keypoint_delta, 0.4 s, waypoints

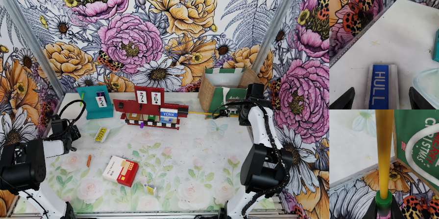R 382 705 555, 26 84 47, 10 -51 86, 17. L -504 840 550, -40 62 67, 85 -2 53, 79. Camera 885, 1 76 65, 100 -1 0

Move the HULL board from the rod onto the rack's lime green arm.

R501500499499493514497507490 L492523512502506494508505501
